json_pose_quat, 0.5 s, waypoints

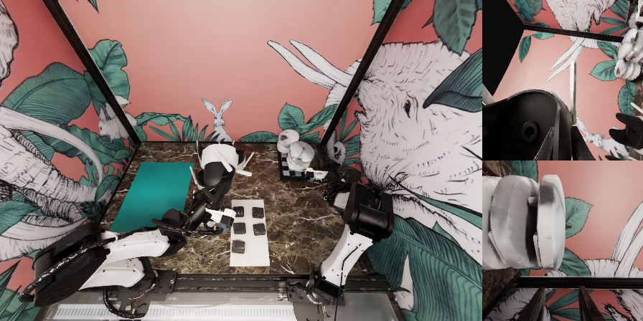R 510 -387 149, 95 32 -1, 0 1 100, 35. L 261 42 273, 74 -60 31, 16 -30 -94, 16. Camera -56 -34 795, 64 3 -77, 6 -100 1
{"right": {"position": [0.510, -0.387, 0.149], "rotation": [0.411, 0.411, 0.577, 0.573], "gripper": 0.035}, "left": {"position": [0.261, 0.042, 0.273], "rotation": [0.299, -0.285, 0.512, -0.753], "gripper": 0.016}}

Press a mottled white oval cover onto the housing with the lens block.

{"right": {"position": [0.511, -0.381, 0.145], "rotation": [0.400, 0.411, 0.581, 0.577], "gripper": 0.034}, "left": {"position": [0.261, 0.042, 0.272], "rotation": [0.299, -0.290, 0.511, -0.752], "gripper": 0.000}}
